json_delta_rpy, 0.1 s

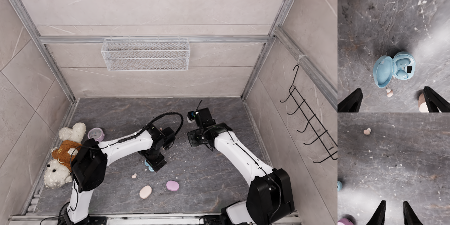R 333 -180 157, 46 18 -87, 36 -93 0, 26. L 257 29 70, 6 16 -99, -71 -68 -15, 90. Camera -122 -53 891, 64 -1 -77, -1 -100 0

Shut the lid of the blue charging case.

{"left": {"rotation": {"roll": 0.2, "pitch": 0.1, "yaw": -0.2}, "grip": 0.98}}
